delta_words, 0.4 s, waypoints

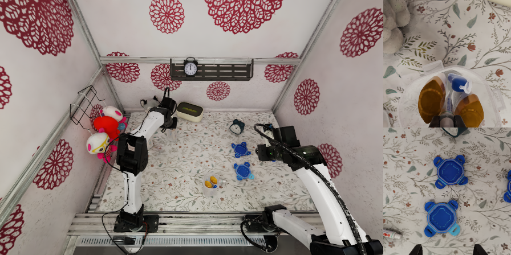R 320 619 378, -5 82 57, 100 0 9, 40. L -130 740 629, 1 89 45, 100 4 -9, 12. Camera 879, 0 77 64, 100 0 0

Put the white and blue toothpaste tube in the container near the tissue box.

R left 5 away 3 tipaway 1 ccw 2 open 1 L left 1 up 1 near 1 tipaway 0 open 15
